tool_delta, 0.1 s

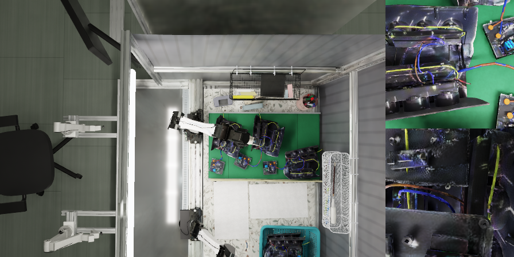R 459 1775 -706, 40 92 2, 0 2 -100, 27. L 278 1715 -19, 67 72 -18, -26 0 -97, 24. Camera 1993, -2 100 3, 100 2 0

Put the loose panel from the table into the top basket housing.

R505494513506504497473 L500500500
